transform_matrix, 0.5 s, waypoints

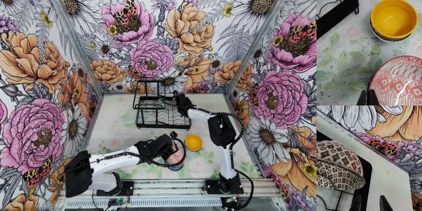R 555 -143 131, 83 -28 -48, 13 -74 66, 23. L 183 0 142, 42 -51 -75, -76 -64 1, 4. Camera -129 70 892, 64 -1 -77, -1 -100 0
right matrix: 0.546 0.128 0.828 0.555 0.605 -0.743 -0.284 -0.143 0.579 0.657 -0.483 0.131; gripper: 0.023
left matrix: 0.485 -0.765 0.424 0.183 -0.566 -0.644 -0.514 0.000 0.667 0.009 -0.745 0.142; gripper: 0.004

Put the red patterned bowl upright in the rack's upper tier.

right matrix: 0.572 0.144 0.807 0.541 0.607 -0.737 -0.298 -0.142 0.552 0.661 -0.509 0.130; gripper: 0.024
left matrix: 0.485 -0.765 0.425 0.183 -0.566 -0.644 -0.515 0.000 0.667 0.009 -0.745 0.142; gripper: 0.000
